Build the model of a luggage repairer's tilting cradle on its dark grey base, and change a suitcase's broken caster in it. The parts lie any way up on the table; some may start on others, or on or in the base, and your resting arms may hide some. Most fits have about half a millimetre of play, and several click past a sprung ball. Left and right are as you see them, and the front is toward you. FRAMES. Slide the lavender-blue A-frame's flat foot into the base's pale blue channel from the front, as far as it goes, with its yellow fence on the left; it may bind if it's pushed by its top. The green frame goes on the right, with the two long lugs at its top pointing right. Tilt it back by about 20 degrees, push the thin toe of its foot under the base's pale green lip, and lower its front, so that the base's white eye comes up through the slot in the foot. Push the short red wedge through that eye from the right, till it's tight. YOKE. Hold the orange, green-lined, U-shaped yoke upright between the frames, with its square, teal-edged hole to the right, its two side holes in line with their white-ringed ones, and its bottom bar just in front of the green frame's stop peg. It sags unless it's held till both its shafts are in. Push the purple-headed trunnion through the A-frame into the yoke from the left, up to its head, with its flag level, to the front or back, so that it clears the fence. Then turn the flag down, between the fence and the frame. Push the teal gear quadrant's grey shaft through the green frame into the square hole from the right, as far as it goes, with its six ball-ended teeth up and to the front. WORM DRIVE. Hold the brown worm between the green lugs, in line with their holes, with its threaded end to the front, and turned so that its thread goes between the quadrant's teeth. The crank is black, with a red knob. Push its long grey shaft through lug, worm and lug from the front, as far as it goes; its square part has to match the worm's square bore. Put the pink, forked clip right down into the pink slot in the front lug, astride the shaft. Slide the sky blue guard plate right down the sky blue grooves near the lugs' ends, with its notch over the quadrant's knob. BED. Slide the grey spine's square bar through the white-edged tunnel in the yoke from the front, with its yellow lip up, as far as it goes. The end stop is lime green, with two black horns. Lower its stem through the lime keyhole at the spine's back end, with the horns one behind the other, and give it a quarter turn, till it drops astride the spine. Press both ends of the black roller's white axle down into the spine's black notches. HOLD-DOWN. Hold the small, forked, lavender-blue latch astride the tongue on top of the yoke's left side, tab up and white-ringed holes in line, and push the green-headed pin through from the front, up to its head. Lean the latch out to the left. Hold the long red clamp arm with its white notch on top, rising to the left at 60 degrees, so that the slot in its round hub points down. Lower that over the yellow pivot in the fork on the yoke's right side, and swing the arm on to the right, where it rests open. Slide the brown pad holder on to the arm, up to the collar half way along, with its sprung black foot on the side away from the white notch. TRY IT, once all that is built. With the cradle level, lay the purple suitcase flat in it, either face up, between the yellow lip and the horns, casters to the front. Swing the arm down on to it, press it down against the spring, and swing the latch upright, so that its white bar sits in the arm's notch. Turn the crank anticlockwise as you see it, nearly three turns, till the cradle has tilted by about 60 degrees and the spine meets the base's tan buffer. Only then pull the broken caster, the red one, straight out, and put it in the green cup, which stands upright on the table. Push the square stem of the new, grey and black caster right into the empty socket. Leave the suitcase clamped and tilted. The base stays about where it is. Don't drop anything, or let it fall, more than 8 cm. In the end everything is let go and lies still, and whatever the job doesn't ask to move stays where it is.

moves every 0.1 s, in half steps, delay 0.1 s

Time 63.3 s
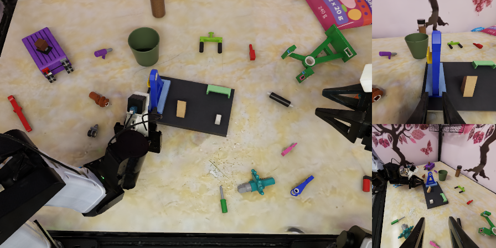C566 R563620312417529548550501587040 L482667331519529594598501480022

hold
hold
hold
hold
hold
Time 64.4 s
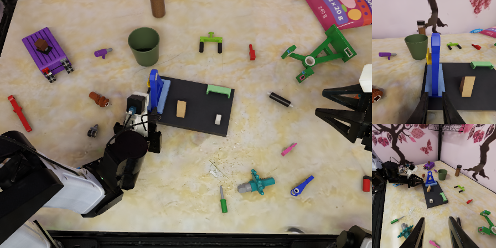C566 R563621312418532547550500587040 L482666331521528594598500478022

R527584553507490427500 L482484468487546512500
R539594568513484412500 L478484456483556512500
R550598578516482401500 L479486446481564512500
R557596585517478397500 L480478436481570510500
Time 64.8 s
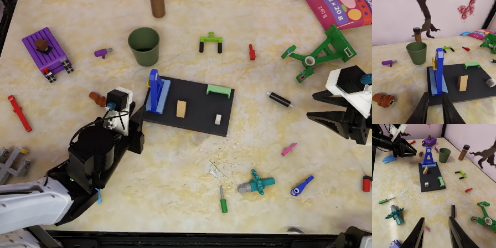C566 R564635317428557541541487590040 L476656328535527590593499464022

R562592589519476395500 L483478428481574510500
R564580593519474395500 L482474422481578510500
R565570595521472394500 L486464423483580506500
R565556598521472396500 L484446425488578502500
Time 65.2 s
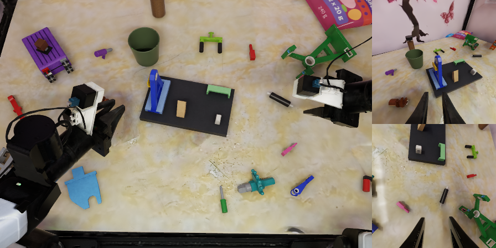C566 R569650327457583534516470594040 L467646322555527579582500443022

R563546599521472396500 L482436422492578497500
R559534601521472398500 L482436426494572497500
R551524602521472398500 L483432434495564495500
R543512595520474407500 L491446443495554493500
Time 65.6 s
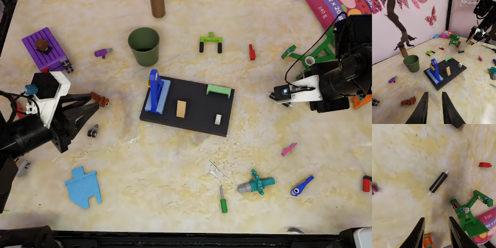C566 R573661338493594534484465593040 L458633318571529564566503425022

R532502589519476415500 L494456450495544491500
R524492578517480427500 L496470456493534489500
R515488569516484437500 L499468464496526488500
R507488556514488454500 L501470474498520488500
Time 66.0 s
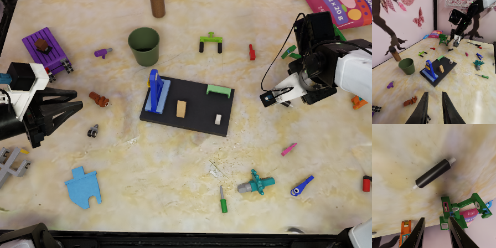C566 R575666347523589539459472587040 L454627315580532551553503415022

R502490544512490466500 L500472482498514488500
R503488536509494477500 L502476488498510488500
R504486530508498485500 L504478487498508486500
R504486528509500489500 L507480489498506486500
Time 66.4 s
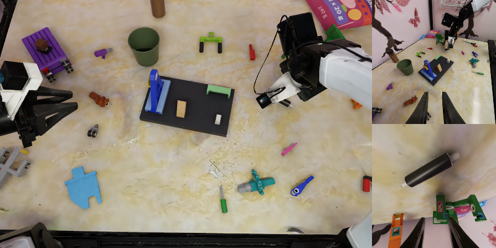C566 R575666350533585542451477584040 L453626314582532547548504413022

R501488522507500491500 L505480491496506486500
R501492520507498493500 L505478493498504486500
R499492520505498493500 L505478495498504486500
R498494518505498495500 L505482495498504488500
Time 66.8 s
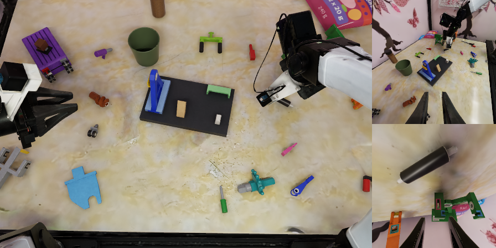C566 R575666351535583543451477584040 L454625313583531546547503412022

R500496514 L503486496499502490500
R501496506 L502492498499502494500
hold
hold
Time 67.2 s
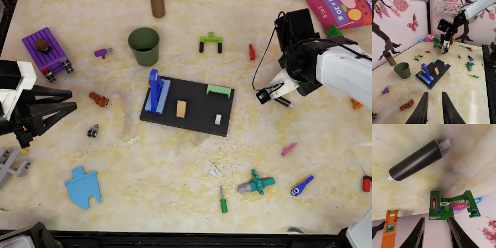C566 R575665353536582545450476583040 L454623312585528545546500411022

hold
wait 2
R504508503
R507514507
R511520509
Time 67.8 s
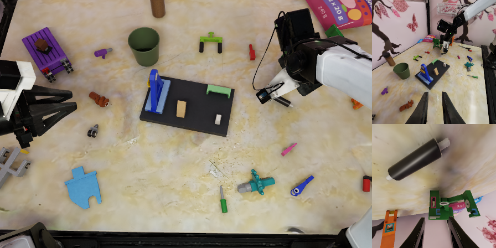C566 R575665354536581546449476583040 L454623312585527544546500411022

R511528507
R513528506
R517530504
R516530502
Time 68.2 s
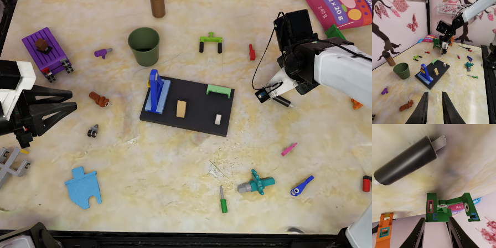C566 R575667356536581547449475582040 L454623312585527544546500411022

R516530500
R514528496
R513530494
R513532492494502503500
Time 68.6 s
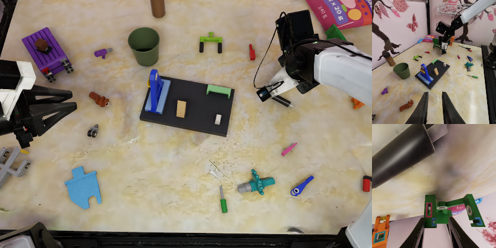C566 R577669358536580547449475582040 L454623312585527544546500411022

R513534490494502503500
R511530489494502503500
R509524489494502503500
R507520489494500503500
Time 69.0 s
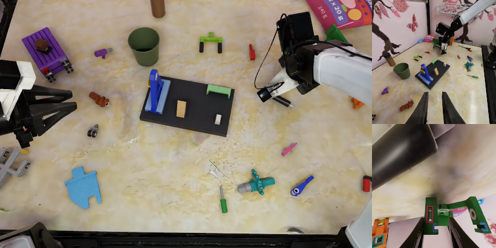C566 R577670358537580547449475582040 L454623312585527544546500411022

R507520489494500503500
R507520489494500503500
R507518489494502501500
R503514492
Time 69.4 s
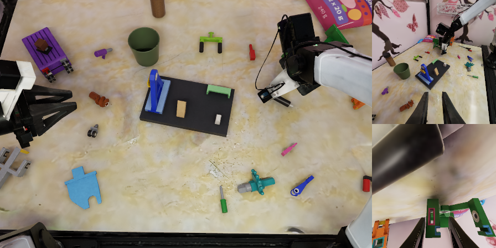C566 R578672358536581546449475583040 L454623312585527544546500411022

R501506494
R499502496
hold
hold
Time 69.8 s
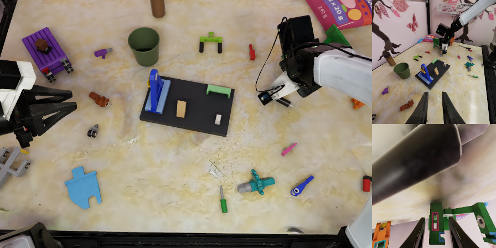C566 R578673357536581545449477583040 L454623312585527545546500411022

R500498498500500500460
R500498498500500500460
R500498498500500500480
R502498498498500500480
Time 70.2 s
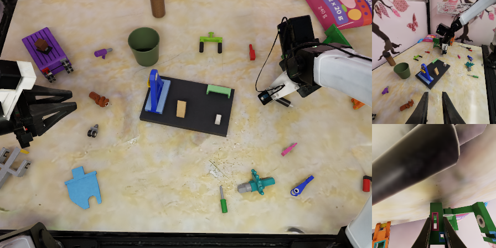C566 R578673357536581545449476583020 L454623312585527545546500411022

R502498498498500500480
R503482492496500501490
R502464486494500499490
R501442492496500501490
R500420502502500500490
R499428510506500501490
R501434520512500500490
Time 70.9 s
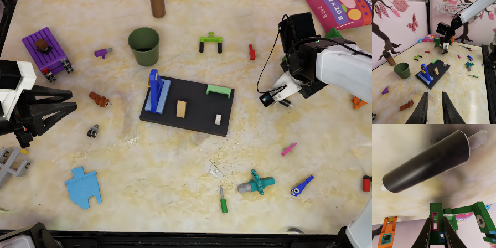C566 R578671354536584540449482584020 L454623312585527545546500411022

R501442524516502500490
R501446526518502500490
R502446530518502500490
R502446530520502499490
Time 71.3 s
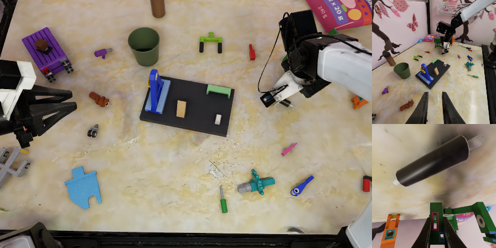C566 R578670353536585538449484584020 L454623312585527545546500411022

R502450528518502500490
R505462522514502498490
R506480515510502497490
R505496507
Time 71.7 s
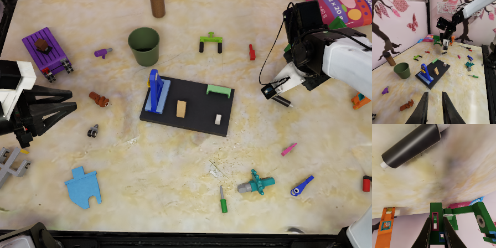C566 R578663356535583544449477583020 L454623312585527545546500411022

R504504503
R502504502
R500506500
R500508498
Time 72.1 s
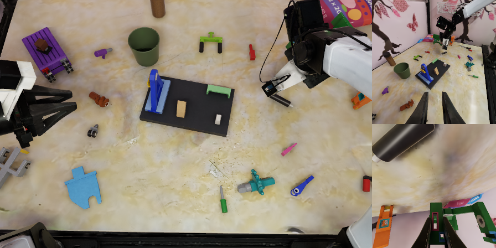C566 R578662357536582545450476583020 L454623312585527545546500411022

R499508496
R499508496
R499508496
R499508494
R499508496
R499510494
R499508496
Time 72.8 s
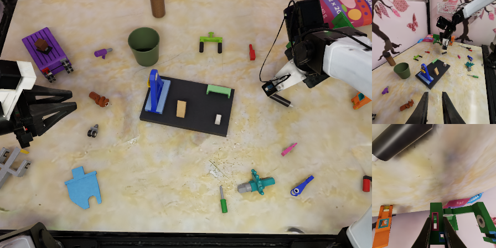C566 R578662357536581546450476583020 L454623312585527545546500411022

R499506496
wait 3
R499488496494500501490 L502502498
R501474494490500499490 L504502498
R499442496488500500490 L504504498
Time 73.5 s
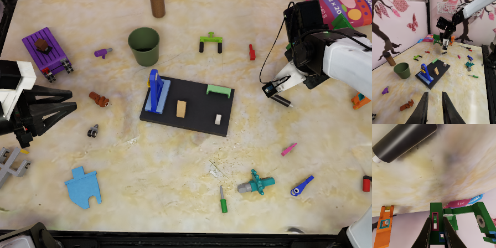C566 R579663356537582544450477583020 L454623312585527545546501411022

R499412504490500499490 L502504498
R496386499492500503490 L501504496
R496376486489502505490 L501504496
R472378469489506526490 L501504496
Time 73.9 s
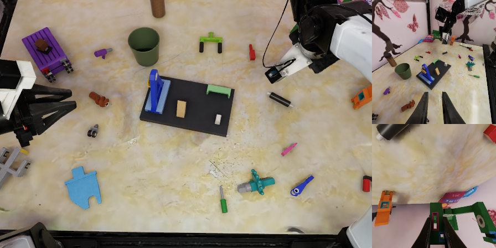C566 R578648359537582544450478583020 L454623313585527545546502411022

R444378459492512547490 L501504496
R410420461492520576490 L501504496
R385460466492526598490 L501504496
R371502466484528609490 L502504498
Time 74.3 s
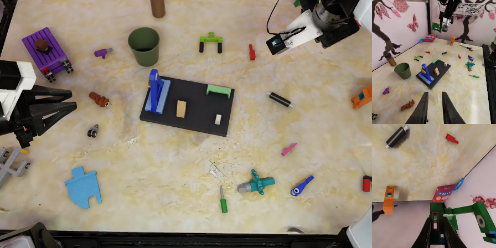C566 R571629359521587545460465585020 L454623313585527545547501411022

R361524468478528614490
R360516464470530613490
R362508459464530612490
R364484459460530610490
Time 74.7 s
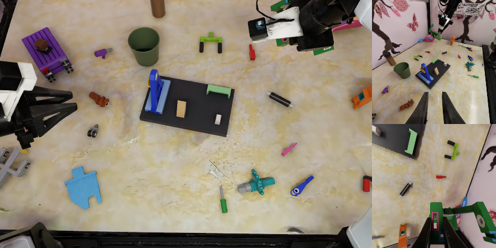C566 R554632355484592536492462592020 L454624312585527545547500412022

R365472457455530609490
R373454452447526608490
R376440447443522608490
R386422446439518605490
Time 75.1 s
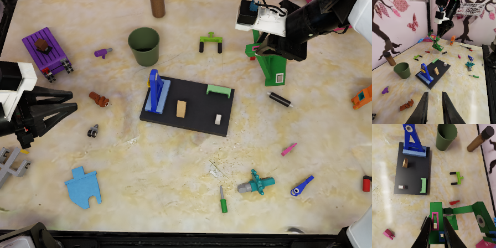C566 R539632350450583524521485597020 L454624312585527545547501412022

R396414445435514603490
R413422449441506590490
R428440455448502581490
R453476466467498559490
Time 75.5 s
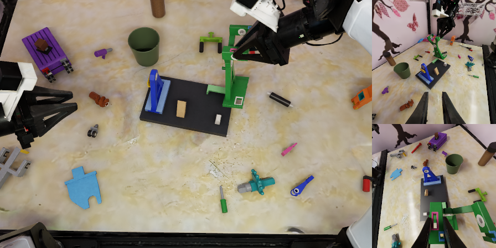C566 R528628345423563510530521593020 L454624312585527545547501412022

R471506476483496540490
R481510478489494528490
R487522475486494518490
R491520477483496512490
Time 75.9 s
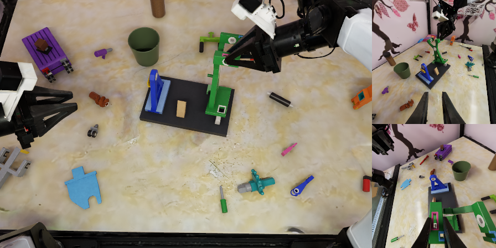C566 R524629343414551508526530592020 L454624312585527545547501412022

R493518477481496510490
R495518476479498507490
R497518476478498505490
R497518476478498505490
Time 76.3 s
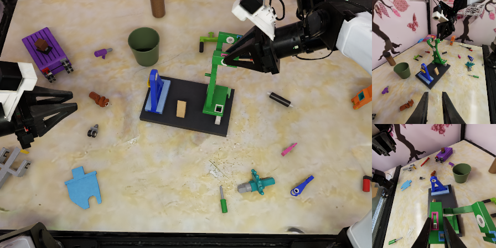C566 R524630343413549508525529592020 L454624312585527545547501412022

R497518476478498505490
R497516478478498505490
R497516478480498503490
R497514480480498503490
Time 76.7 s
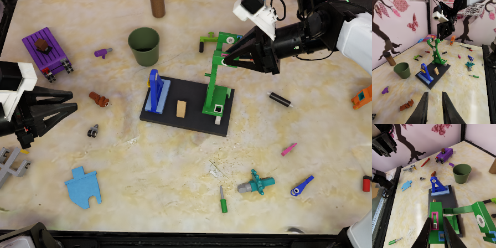C566 R524630343412548508524530592020 L454624312585527545547501412022

R498514482482500502490
R498514482482500502490
R498516484484500500490
R498516488486500500490
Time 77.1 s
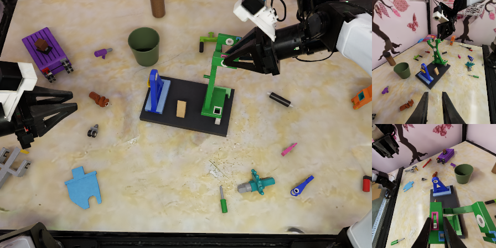C566 R524629342411546506523532592020 L454624312585527545547501412022

R501516490488500498490
R501516490488500498490
R498518486492500497490
R498520484495500495490
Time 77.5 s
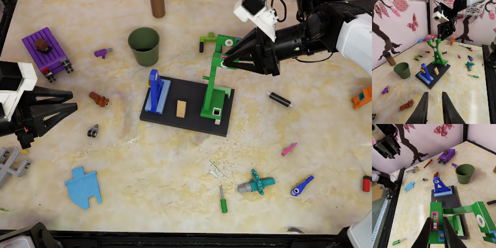C566 R524629342411545505522533592020 L454624312585527545547501412022

R497522480497500494490
R499524478497500492490
R498522482495500493490
R498522486493500493490
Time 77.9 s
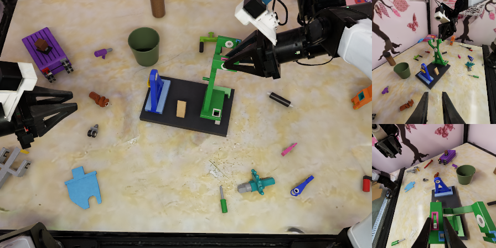C566 R524629341411544506522531592020 L454624312585527545547501412022

R498522488491500491490
R498522488491500491490
R498522486491500491490
R498522488491500491490
R498522488491500491490
R498522488491500491490
R501522490491502493490
R505524491491502493490
R505524491491502493490
R505522491491502493490
R503524492491502493490
R503522492491502491490
R503522492491502491490
R503522492491502493490
R503522492491502491490
R503522492491502491490
R501522490491502493490
R498522488491500493490
R498522488491500493490
R498522488491500493490
R498522488491500493490
R498522488491500493490
R498522488491500493490
R498522488491500493490
R498522488491500493490
R498522488491500493490
R501524494491500493490
R504524499491502493490
R504524503493502493490
R507524507493502493490
R507524511493502493490
R508524515495502493490
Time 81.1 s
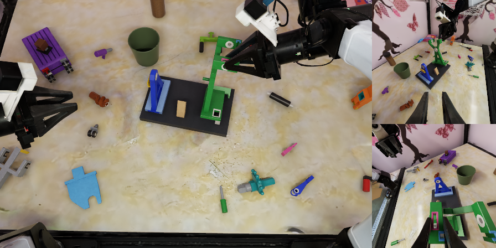C566 R524629340410544506521531593020 L454624312585527545547501412022

R506526513495502491490
R505526509497502490490
R505526509499502490490
R505526507499502490490
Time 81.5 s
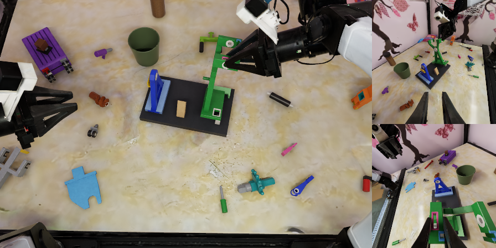C566 R524629341410543505521533592020 L454624312585527545547501412022

R505526509499502490490
R505526507499502490490
R505526509499502490490
R505526509499502490490
R502526504507502489490
R500528500515502488490
R499530492521502487490
R497530490522502485490
R495530489524502485490
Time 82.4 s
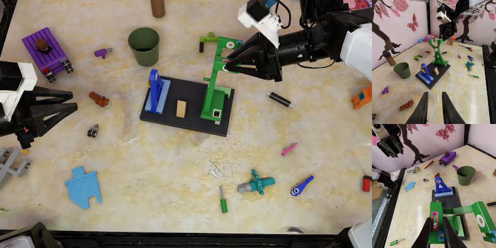C566 R525630339410543507521529594020 L454624312585527545547501412022

R493530491522504483490
R494528497518504484490
R494528501512504486490
R496528501510504487490
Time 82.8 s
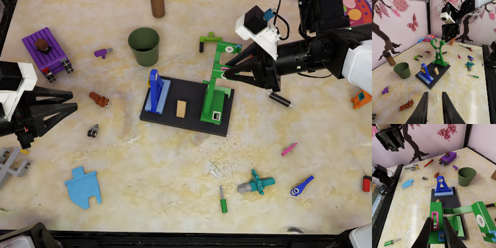C566 R524630335411544510521520596020 L454624312585527545547501412022

R498528498508504487490
R495528495508504487490
R498528498506504487490
R498526502502504488490
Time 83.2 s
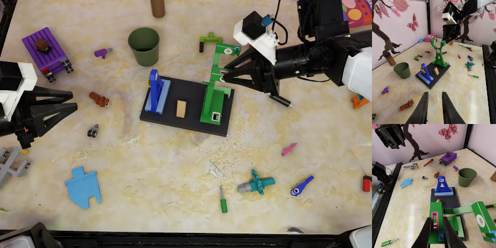C566 R523631334411544512521516597020 L454624312585527545547501412022

R499526504500504488490
R499526504501504490490
R499526504501504490490
R499526504501504490490
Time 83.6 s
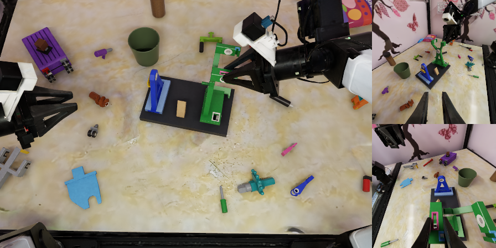C566 R523631334411544512521516597020 L454624312585527545547501412022

R499526504500504488490
R499526504500504488490
R499526504500504488490
R498528500508504487490
R496528499516504486490
R495530493520504485490
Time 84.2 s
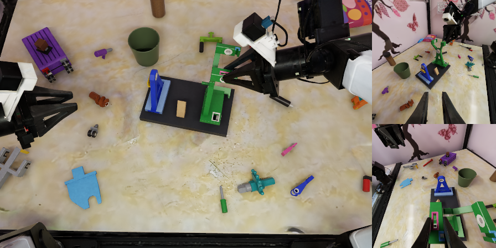C566 R523631333411544513521515597020 L454624312585527545547501412022

R493534491522504483490
R495538491520506483490
R495542491518506484490
R498542496512506484490
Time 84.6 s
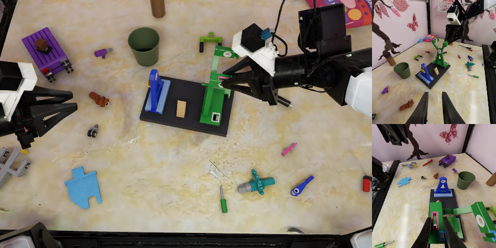C566 R522630330411543517521505598020 L454624312585527545547501412022

R500546500504506483490
R502552502500506482490
R504556499497506480490
R508562497495508478490
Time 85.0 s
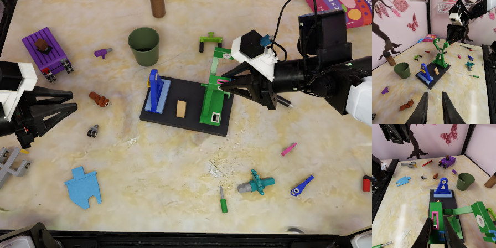C566 R521630329411542519521501598020 L454624312585527545547501412022

R508568497491508477490
R510568497491508477490
R510568499489508477490
R510568499489508477490
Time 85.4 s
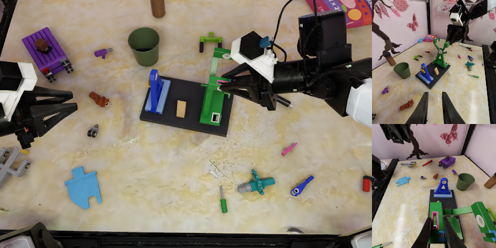C566 R521630328411542519521501598020 L454624312585527545547501412022

R510568499489508477490
R510568499489508477490
R510568499489508477490
R510568499489508477490
R510568499489508477490
R510568499489508477490
R512564502487508479490
R513560506484508482490
R513558510482508484490
R514554514480508484490
R516552516480508486490
R516550516482508486490
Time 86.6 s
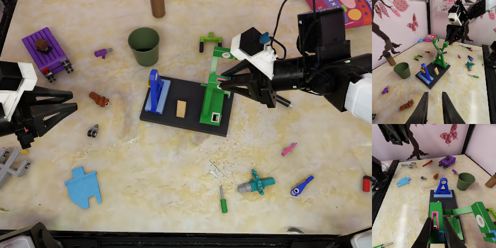C566 R521630330411542518521504598020 L454624312585527545547501412022

R516546516482506488490
R516544516484506488490
R514540518484506488490
R514538518487506490490
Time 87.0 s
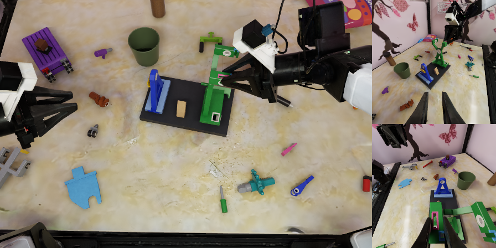C566 R522631332410542515521510597020 L454624312585527545547501412022

R514534518487506490490
R514532518487506490490
R512530519487506490490
R512528519487506490490
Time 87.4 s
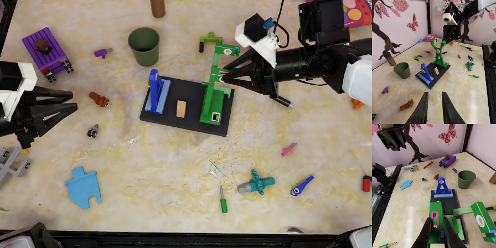C566 R523631334410541513521515597020 L454624312585527545547501412022

R515528522483506490490
R515528524481506490490
R515528524481506490490
R513528521483506490490
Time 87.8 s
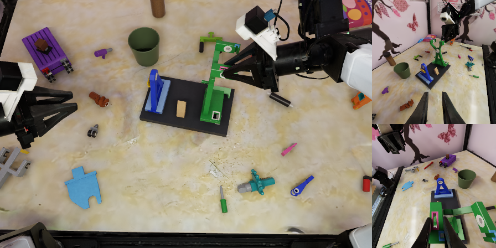C566 R523630336409541510520521596020 L454624312585527545547501412022

R515530520483506490490
R515530522483506490490
R515528522483506490490
R513528523487506490490
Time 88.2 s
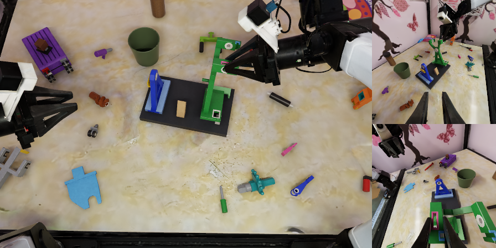C566 R524630339408540508520528594020 L454624312585527545547501412022

R513530523489506489490
R512530519492506487490
R510530515494506487490
R509532511496506486490
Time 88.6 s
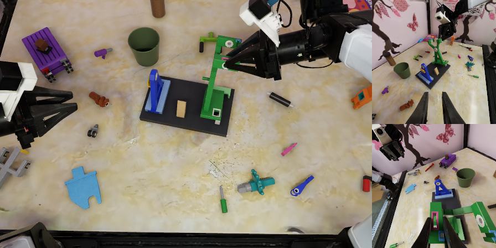C566 R524629341408539506520532593020 L454624312585527545547501412022

R509532511496506486490
R509532511496506486490
R509532511496506486490
R509532511496506486490
R509532511496506486490
R507530507504506485490
R504528503510504487490
R502530498514504486490
R501530494516506484490
